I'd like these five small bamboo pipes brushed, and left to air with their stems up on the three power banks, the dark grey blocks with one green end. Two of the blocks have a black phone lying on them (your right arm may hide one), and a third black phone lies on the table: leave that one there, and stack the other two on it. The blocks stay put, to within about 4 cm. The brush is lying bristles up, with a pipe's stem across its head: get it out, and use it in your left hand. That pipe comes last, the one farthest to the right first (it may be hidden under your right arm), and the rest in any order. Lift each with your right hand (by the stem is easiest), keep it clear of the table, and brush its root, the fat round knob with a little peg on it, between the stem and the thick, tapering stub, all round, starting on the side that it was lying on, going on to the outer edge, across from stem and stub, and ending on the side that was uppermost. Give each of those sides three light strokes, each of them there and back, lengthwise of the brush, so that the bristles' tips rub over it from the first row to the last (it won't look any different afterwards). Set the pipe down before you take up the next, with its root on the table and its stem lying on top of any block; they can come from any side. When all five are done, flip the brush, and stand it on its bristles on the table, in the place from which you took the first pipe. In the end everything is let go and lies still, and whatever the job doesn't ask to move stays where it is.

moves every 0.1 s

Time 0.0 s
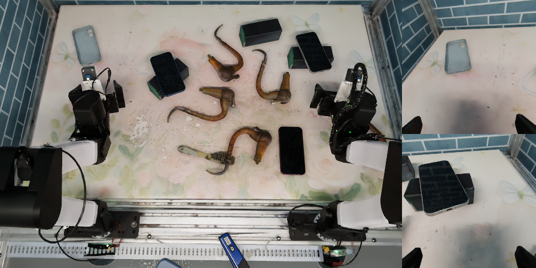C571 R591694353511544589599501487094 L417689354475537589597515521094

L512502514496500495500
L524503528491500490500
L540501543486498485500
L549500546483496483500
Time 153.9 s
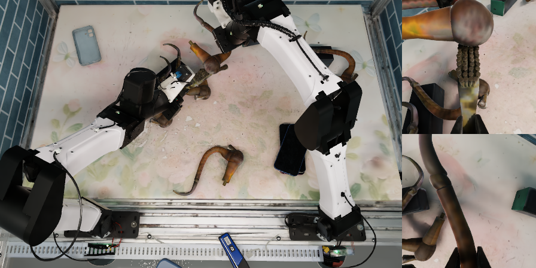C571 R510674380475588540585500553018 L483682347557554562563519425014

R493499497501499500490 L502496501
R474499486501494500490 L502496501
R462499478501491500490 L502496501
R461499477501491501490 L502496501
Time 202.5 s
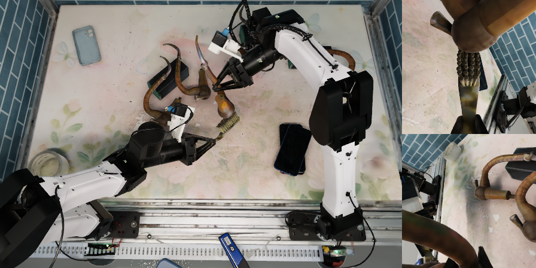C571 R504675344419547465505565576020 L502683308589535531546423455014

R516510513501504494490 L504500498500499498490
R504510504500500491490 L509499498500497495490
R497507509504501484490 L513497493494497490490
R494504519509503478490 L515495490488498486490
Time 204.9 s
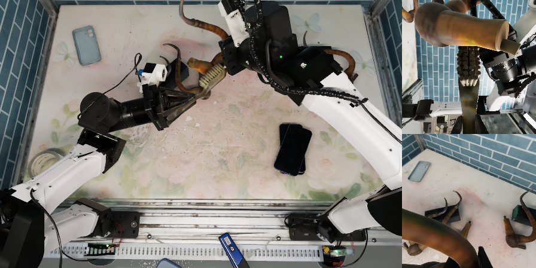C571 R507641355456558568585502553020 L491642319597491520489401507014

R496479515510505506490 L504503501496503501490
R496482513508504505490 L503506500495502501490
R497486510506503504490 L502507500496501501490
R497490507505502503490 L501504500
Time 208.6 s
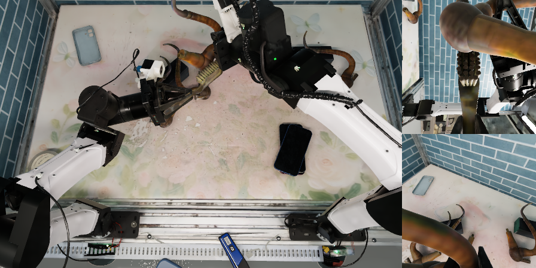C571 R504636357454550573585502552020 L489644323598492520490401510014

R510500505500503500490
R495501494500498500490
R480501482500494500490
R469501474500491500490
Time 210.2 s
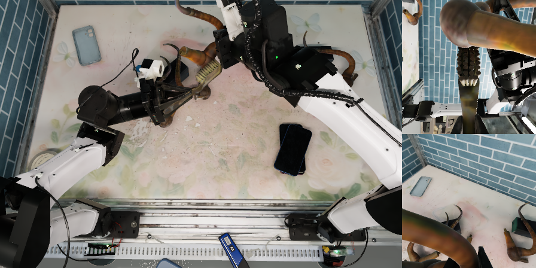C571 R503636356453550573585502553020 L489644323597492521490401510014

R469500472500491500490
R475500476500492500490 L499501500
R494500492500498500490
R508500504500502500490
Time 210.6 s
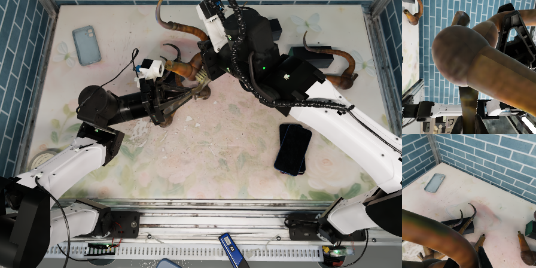C571 R495636350448550570581502559020 L489644323597493521490401511014

R522500515500506500490
R533500523500509500490
R536500525500510500490
R531500520500509499490
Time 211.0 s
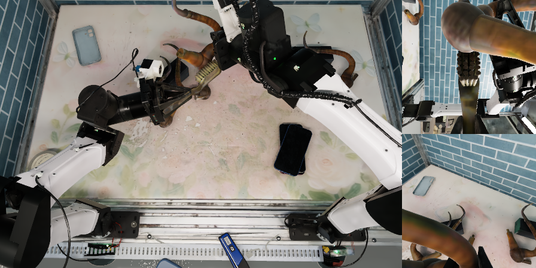C571 R504636357454550573585503552020 L489645323598493521490401511014

R517500509500505499490 L504498493
R508500502 L508497487
R506501505 L505495477
R507503510499502499490 L499495468
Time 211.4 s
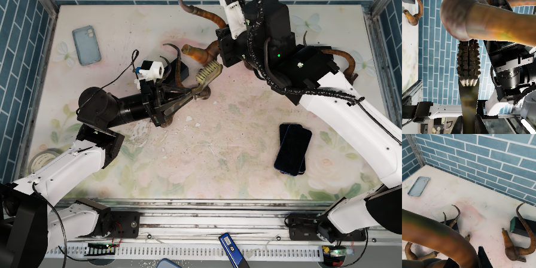C571 R506636359455550574586502550020 L489643321597492523489401511014

R516513520495506497490 L497500468507499503490
R523524528490509496490 L498505473512499506490
R539541531483516492490 L509513489521497512490
R552555530476521490490 L518518501527496516490
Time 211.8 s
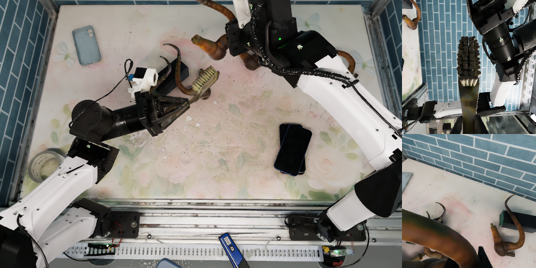C571 R514643368466559573591502541020 L488643316596494526494400499014

R564563523472526489490 L528522509534496521490
R573566516470529488490 L531519515540495524490
R579565505469531486490 L533516516545497526490
R581562498468532486490 L533517515548498528490
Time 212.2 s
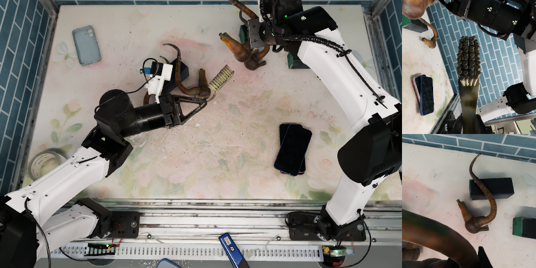C571 R535662377492580559599499515020 L498651321595507530517407467014

R582557488468532485490 L534521512549501531490
R583554480468531485490 L534523508549503533490
R584550469467530484490 L534525505550507535490
R583546463467530483490 L533526502551510536490
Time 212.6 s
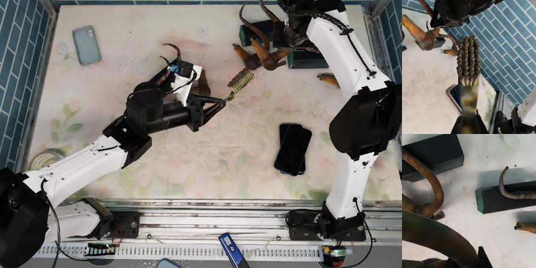C571 R559677377515593533598489486020 L508659325591523535542439432014

R572541460470526484490 L532528500551513537490
R562538459472523485490 L532530497550516538490
R542537464478516488490 L530529494549519538490
R528536471484510491490 L528527492547521537490
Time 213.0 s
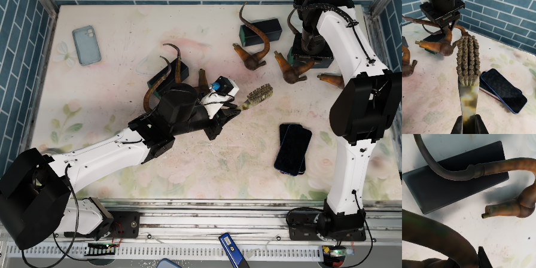C571 R576689371528595509592475469020 L518670324584541536543492410014

R516533477489506493490 L522521491540520531490
R510533479491503494490 L517516491533518526490
R508527484493502495490 L511507493522513516490
R508523486494502495490 L508499494514509508490
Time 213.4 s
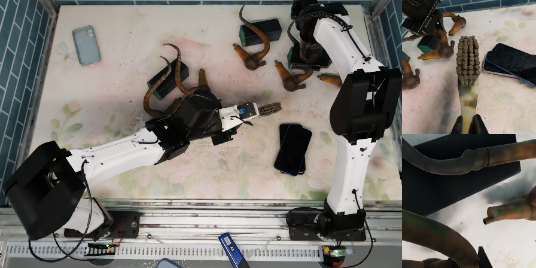C571 R577697369530595505591473468020 L522677322577552538527527408014

R508517487494502495490 L507494495508507503490
R508516485493502495490 L508492494505506500490
R508514483492502495490 L509492493503505499490
R509513481491502495490 L509491493502505498490
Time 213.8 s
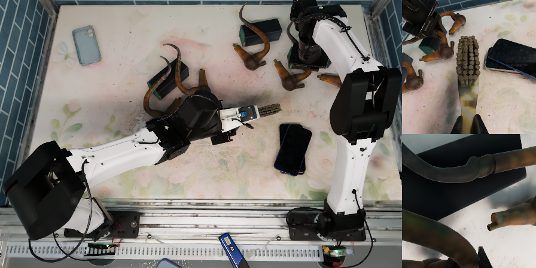C571 R577698370529595507591474468020 L522677323576552539525532409014

R509513481491502495490 L508492494502504498490
R509512480491502495490 L506494495501503498490
R508512480491502495490 L505496495500503498490
R508512480491502495490 L503497497
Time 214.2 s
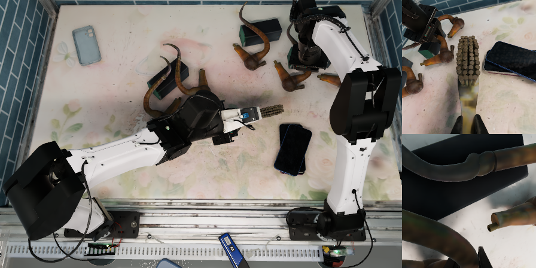C571 R577699369530595506591473467020 L523676322577551538523533408014

R507509482492501496490 L502497498
R505505487494501497490 L502497499
R504503489495500497490 L501497500
R504503489495500497490 L501497501
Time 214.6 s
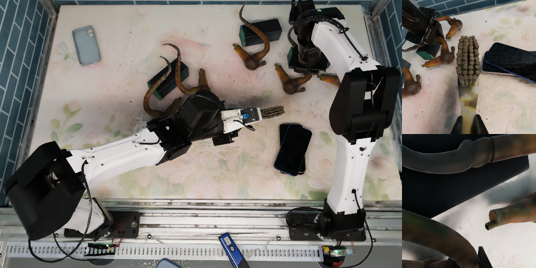C571 R578700368532595503590471467020 L523676321578551536522532408014

R504503490495500497490 L501497501
R504503490495500498490 L501497501
R504503491495499498490 L500498501
R502503494497499499490
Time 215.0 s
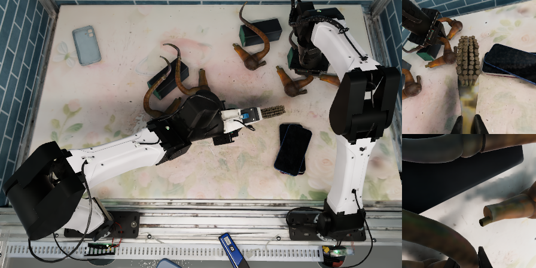C571 R579700366534594500589468467020 L524676321578550536522532408014

R500503498
R499503499
R499503499
R500503499499500501521
R500503499499500501521
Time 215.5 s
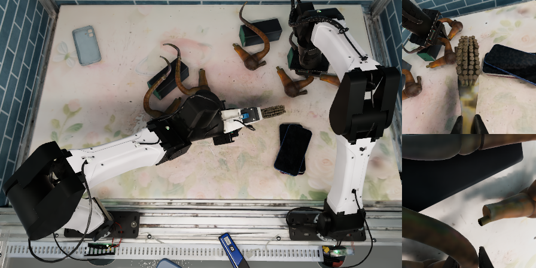C571 R579701365534594499589467468030 L524675321578550536522533408014

R499503499499499501518
R497498504
R497495507503500502500
R498494507504500501500
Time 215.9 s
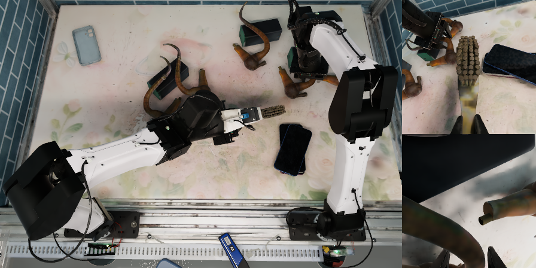C571 R579702364535594496589466469039 L524675321578550536522533408014

R494486507504500501500
R491477508504500502500
R489460507505501503500
R487450503506502504500
R488445495509508513500 L506493502493494495490
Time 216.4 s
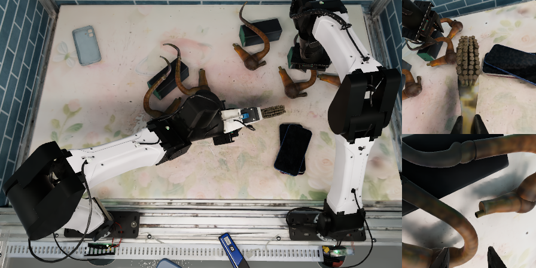C571 R577693367533594501589469468039 L524675321578550537522532408014

R490442489513514522500 L512487505486488489490
R491437486520520535500 L520478509478481481490
R493434486525525544500 L524475512471475475490
R490435486529525551511 L525476514466473472490
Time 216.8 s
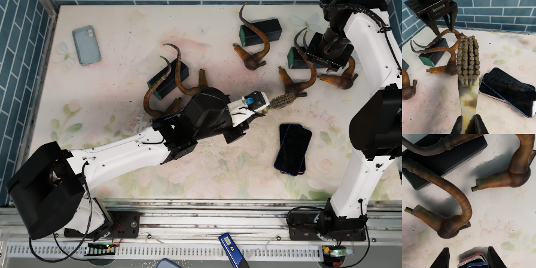C571 R578678360506599511586501448042 L530667322582543539539509409014

R483436491532523554511 L525477515462471469490
R475434492534517555506 L524475515460472467490
R472428492536513554500 L524474514459473465490
R471423485537507552500 L523472513459474463490
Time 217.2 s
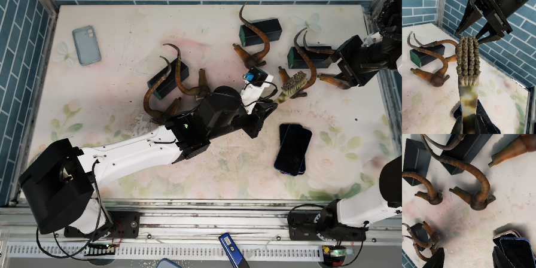C571 R577663350467586539558551437049 L539658324584532544555461426014

R473419478538502550500 L522472513458476462490
R473420469538496546500 L522472511458478461490
R472423462538491542500 L521472510457479460490
R473435464534488533500 L520472509457481459490
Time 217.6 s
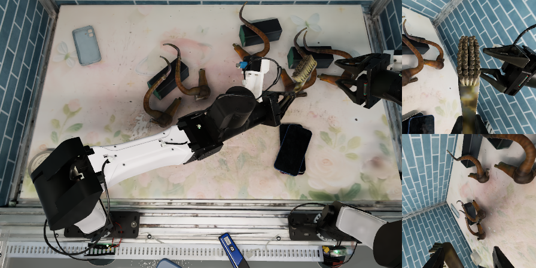C571 R572648338441550563525586455049 L546648325584521550543419461014

R476445467530486525500 L519472508457483458490
R482457481522488515500 L518473507457485458490
R487469491516490509500 L516474506458487458490
R491476497512492505500 L513480506464489464490
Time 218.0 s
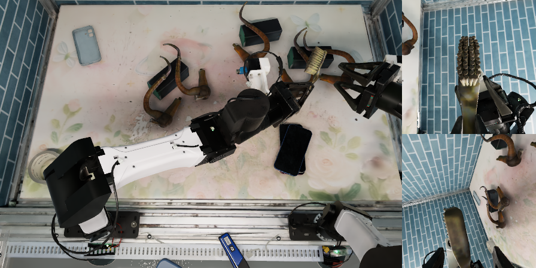C571 R568640332431531566513594470049 L553639324584508554509400502014

R493482498510494503500 L509485506470491471490
R495485497508495502500 L505494507480493481490
R496487498508496502500 L502500508488495489490
R496488498507497501500 L501505507494496495490
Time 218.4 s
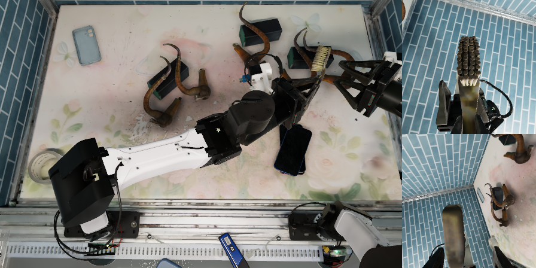C571 R567637332429526565512596474050 L554634324583503556489403521014

R497491498505498500500 L501507507496496498490
R498493498503499500500 L501507506498496500490
R499497499 L501507506498497500490
L501507505
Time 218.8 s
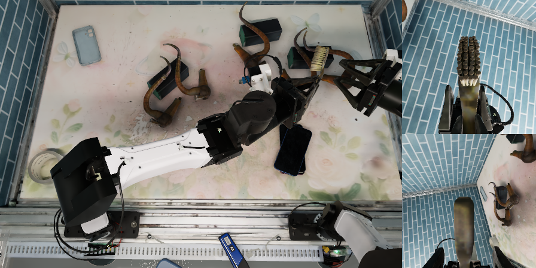C571 R567635331427523565512597478050 L554636325581504558488404523014

L501504503
hold
L500498501
L500498500
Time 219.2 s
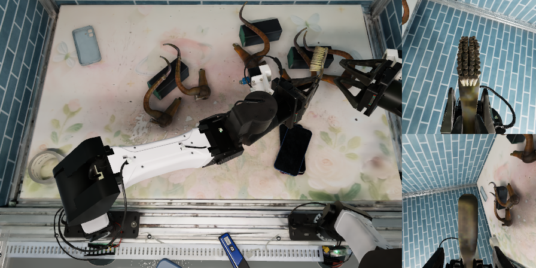C571 R567635331427523565512597478050 L555636326581504559487404524014

L500499500
hold
hold
R496503507
R492505513500500499500
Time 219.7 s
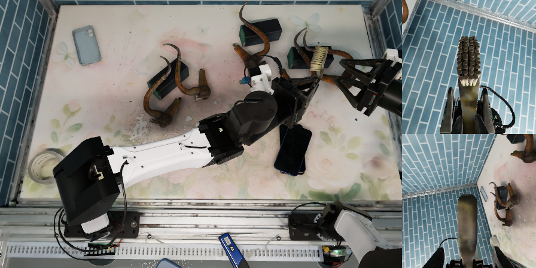C571 R566635332427523565512597479050 L555636326581504559487404524014

R487507520
R484510526
R487510527499503499500
R490509525500504499500
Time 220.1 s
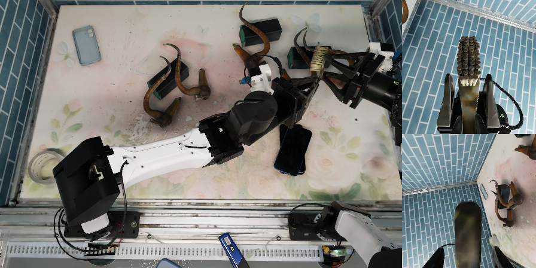C571 R560637337425524562513597478050 L555636326581504559487404524014

R495506520501505499488
R497505517501504499488
R500504513501504499494
R502505510500503499500
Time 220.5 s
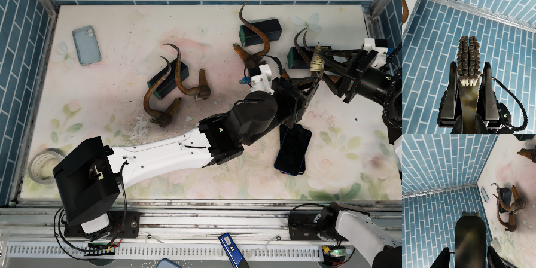C571 R558637340427523564512597479039 L555636326581504559487404524014

R502504508500503499500
R502505507
R501505506
R501505506
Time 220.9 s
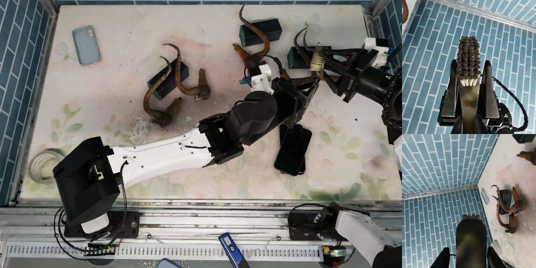C571 R558638340428523565512597479039 L555636326581504559487404524014

R501505505
R501503503
R500501502
R500500500
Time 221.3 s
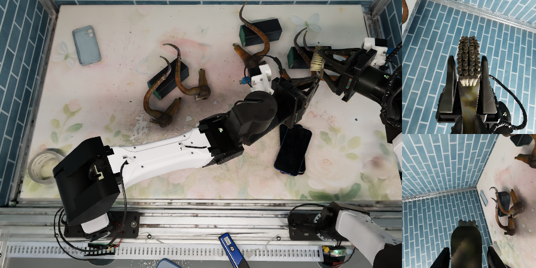C571 R558639342428524566513597478039 L555636326581504559487404524014

hold
hold
R500500500500500500462
R500500500500500500462
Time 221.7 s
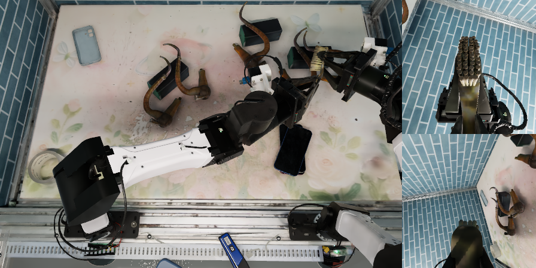C571 R558639342428524566513597478022 L555636326581504559487404524014

R500500500500500500479
R500500500500500500479
R500500500500500500479
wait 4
L500500500501500500521
L500500500501500500521
L500500500500500500517
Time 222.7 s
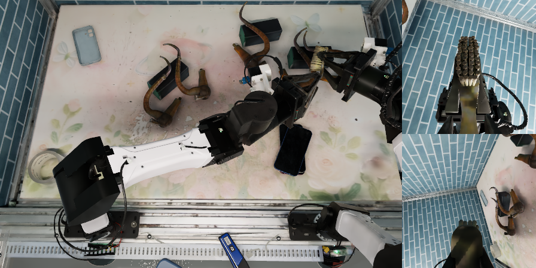C571 R558639342428524566513597478022 L555636326581504559488404523033

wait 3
R507500501 L493500496
R514500503500500499490 L486501493
R525508509500503494490 L476500484
R533514513500506490490 L467498476
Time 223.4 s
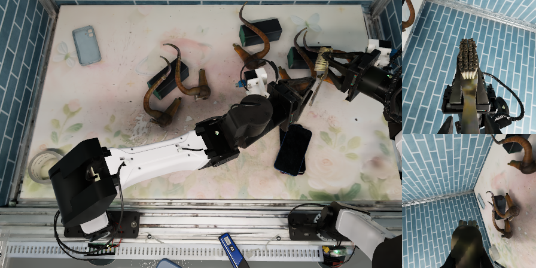C571 R564642344431527567514596475022 L552639324581506558490403524033

R543527516499511480490 L463489467
R552541518497516471490 L463484462501499497500
R561554514493517463490 L468487468501499497500
R568561510489517458490 L473494476
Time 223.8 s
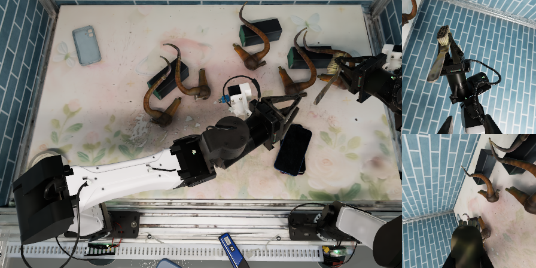C571 R578657348451546574532588466022 L542634312582503557488403523033

R572563499484514455490 L482501489
R574562490481512453490 L488506496
R575557478477507452490 L492505499
R575554469473504452490 L492505499
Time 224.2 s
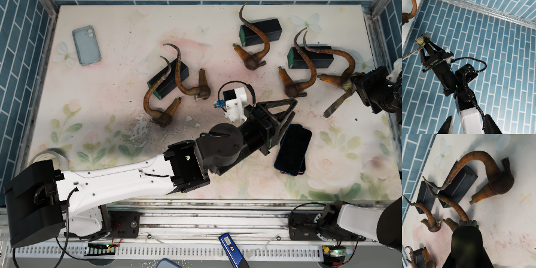C571 R599677346486574565559559445022 L540634310582503558487403523033

R571551460469500455490 L493504499
R566547454466497459490 L493504499
R552544458470496467490 L494502499
R539542463474496475490 L495499499
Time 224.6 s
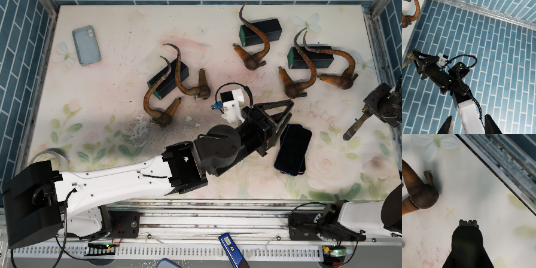C571 R616691335516590541574517435022 L539635310581503558488403523033

R524540474482497485490 L497499500
R516536485490498490490
R511527493496499494490
R509521497499500496490 L501502500
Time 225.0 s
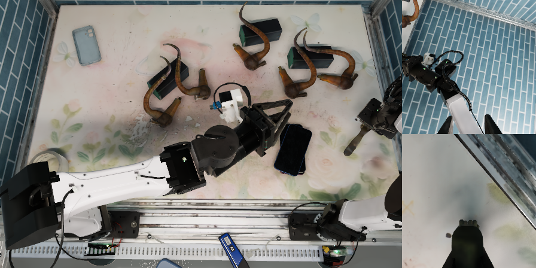C571 R619703330522593531577503436022 L538635310581503558487403523033

R508514500500500497490
R507512500
R506510499
R505508497
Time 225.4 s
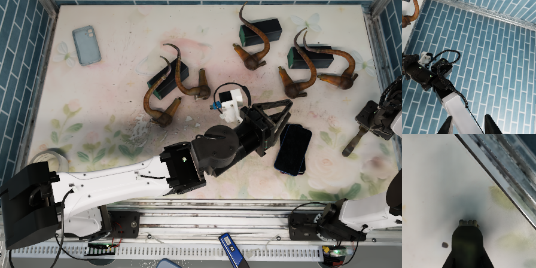C571 R619707331523592532577503436022 L538635310581503558487403523033

R504506497
R504504496
R504503495
R503503494497501499490
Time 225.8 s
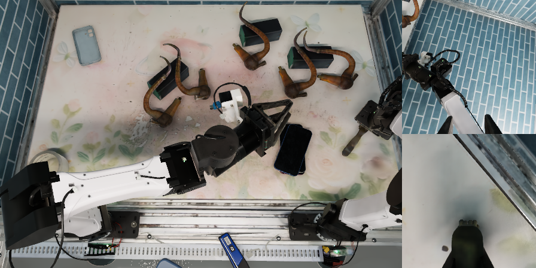C571 R620707331524591533577503436022 L538635310581503558487403523033

R503504494497501499490
R503504494497501499490
R502503494
R501502495
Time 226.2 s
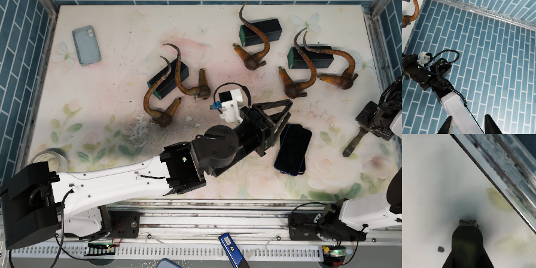C571 R620708331525591532577501436022 L538635310581503558487403523033

R500501497
R499501498
R499501498
R499501498
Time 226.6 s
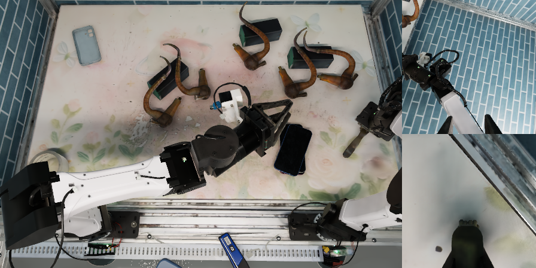C571 R621708330525592531576501435022 L538635310581503558487404523033

hold
hold
R499500500500500500521
R500500500500500500521
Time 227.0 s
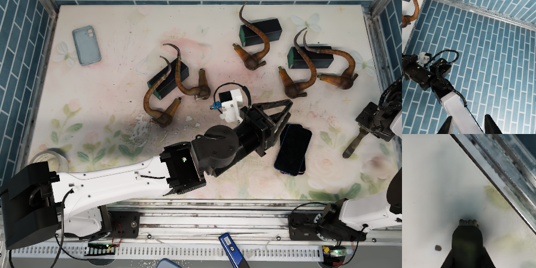C571 R620708330525592531576501436032 L538635310581503558487404523033

R500500500500500500518
hold
hold
hold
R500493501
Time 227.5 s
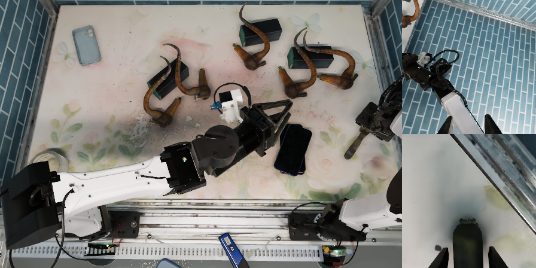C571 R620708330525592530576501436041 L539635310581503558487404523033

R500486501
R499472502
R499457506
R496439509504500498500
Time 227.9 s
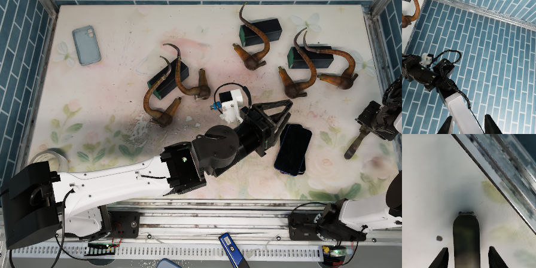C571 R620703329524593528576500435041 L539635310581503558487404523033

R493431506504500499500
R489440501
R487453495
R489473492
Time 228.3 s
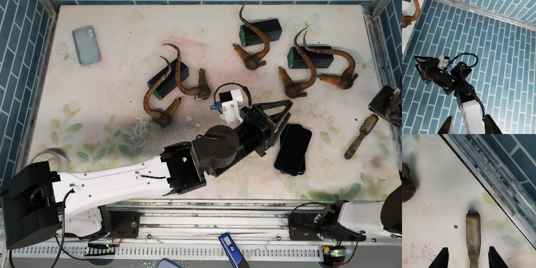C571 R619686331525592531577501437041 L539635310581503558487404523033

R492485494
R496489498
R498488502
R499487505504502499500
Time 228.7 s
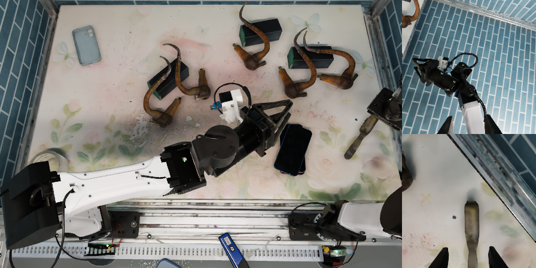C571 R617686328523593528577500436041 L539635310581503558487404523033

R500486506504501498500
R500487505504501498500
R501490504503501499500
R501495502
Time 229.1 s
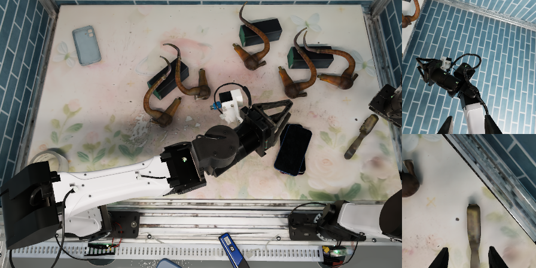C571 R617683330525592531576501436041 L539635310581503558487404523033

hold
hold
hold
hold
